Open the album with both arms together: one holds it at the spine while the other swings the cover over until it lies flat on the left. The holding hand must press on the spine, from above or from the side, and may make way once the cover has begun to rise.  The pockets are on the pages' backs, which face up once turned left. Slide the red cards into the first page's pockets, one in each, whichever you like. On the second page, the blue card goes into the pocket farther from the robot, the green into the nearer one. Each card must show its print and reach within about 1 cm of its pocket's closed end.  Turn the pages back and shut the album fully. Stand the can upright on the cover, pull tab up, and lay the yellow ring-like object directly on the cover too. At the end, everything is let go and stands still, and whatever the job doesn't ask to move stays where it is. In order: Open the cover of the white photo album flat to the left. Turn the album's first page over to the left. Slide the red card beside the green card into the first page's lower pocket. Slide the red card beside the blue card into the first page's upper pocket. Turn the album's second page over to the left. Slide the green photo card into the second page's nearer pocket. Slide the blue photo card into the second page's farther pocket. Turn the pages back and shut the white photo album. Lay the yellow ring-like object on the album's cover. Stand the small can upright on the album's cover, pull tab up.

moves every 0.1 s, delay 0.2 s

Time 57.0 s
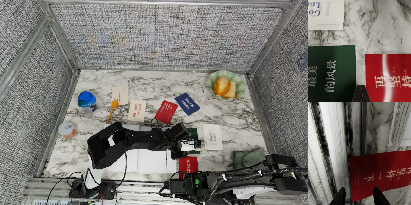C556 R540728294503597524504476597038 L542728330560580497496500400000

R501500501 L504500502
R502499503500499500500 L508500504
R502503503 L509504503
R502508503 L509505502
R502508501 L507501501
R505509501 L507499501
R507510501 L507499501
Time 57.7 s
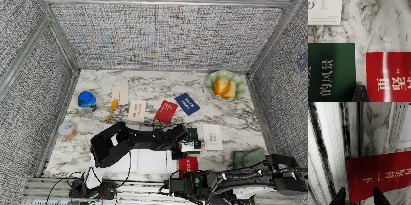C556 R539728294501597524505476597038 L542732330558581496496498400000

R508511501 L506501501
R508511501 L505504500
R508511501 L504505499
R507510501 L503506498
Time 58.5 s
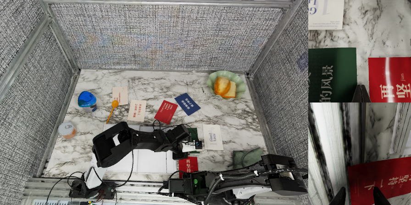C556 R539731294500597524505476597038 L544732331561579498496500400000

R508509500 L496510496498500503500
R508508500 L496510496498500503500
R508506500 L496510496498500503500
R509506500 L496510496498500503500
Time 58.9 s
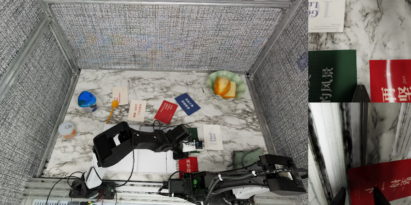C556 R539732294500597524505476597038 L545732331562578498496501400000

R509506500 L496510496498500504500
R509506500 L495510496498500504500
R508504500 L495510496498500504500
R508504500 L495510496498500504500
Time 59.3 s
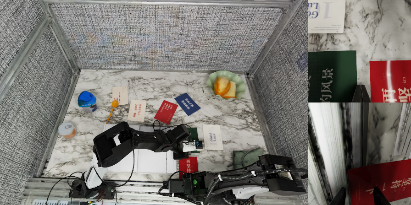C556 R539732294500597524505476597038 L545732331563578498496501400000

R508504500 L495510496498500504500
R508504500 L494510496498500504500
R508504500 L494509496498500504500
R508504500 L494509496498500504500
R508504500 L494509496498500504500
R508504500 L494509496498500504500
R508504500 L494509496498500504500
R508504500 L494509496498500504500
R508503502 L494509496498500504500
R508502504 L494509497498500504500
R508502506 L494509496498500504500
R508502507 L494509496498500504500
R507502508 L494509494498500504500
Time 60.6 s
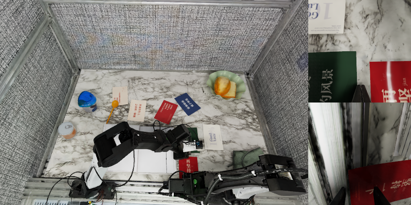C556 R539732295501597523505477597038 L545732331563578498496501400000

R507502508 L494509493498500504500
R506502508 L494509493498500504500
R506502509 L494509493498500504500
R506502509 L493509494498500504500
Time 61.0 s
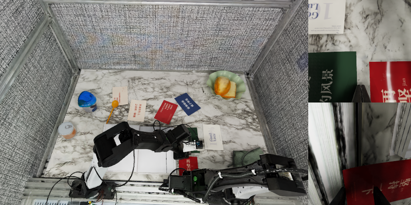C556 R539732296501597523505477597038 L545732331563578498496501400000

R506502510 L493509494498500504500
R505499509 L493509494498500504500
R505496510502499499500 L493509494498500504500
R505490509501499499500 L493509494498500504500
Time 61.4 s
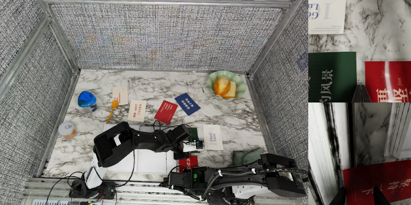C556 R540732298501598522505478597038 L545732331563578498496501400000

R505484510500499499500 L493509494498500504500
R504475512502499499500 L493509493498501504500
R501467513504499500500 L493508493498501504500
R501465516507499500500 L493508493498501504500
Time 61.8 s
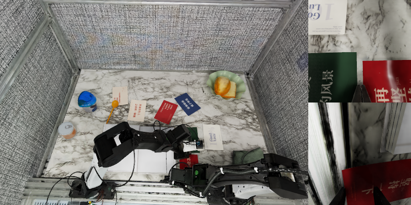C556 R541731299502598519505481598038 L546732332563577499497501400000

R502467518508499500500 L493508492498501504500
R505473518508499499500 L493508492498501504500
R505479520513499499500 L493508492498501504500
R505483522519499501500 L493508492498501504500
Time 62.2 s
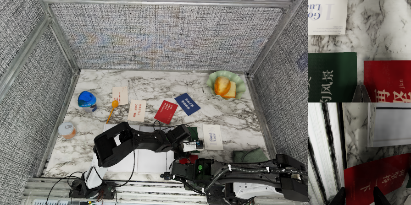C556 R540723301499598519505481598038 L546732332563577499497502400000

R504486521525498502500 L493508492497501504500
R503488520530498504500 L493508492497501504500
R502492513531499505500 L493508492497501504500
R502492512532501507500 L493508493497501504500
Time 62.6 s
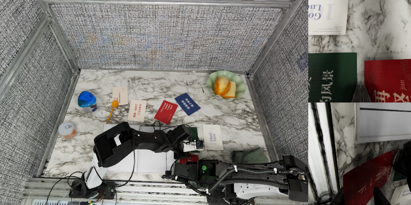C556 R540719304498595531501469595038 L546732332563577500497502400000

R499490510532501509500 L492508495497501504500
R498488509532501511500 L490508500498499504500
R498489507530502511500 L490508502499498504500
R499489505528502510500 L490508503499498504500
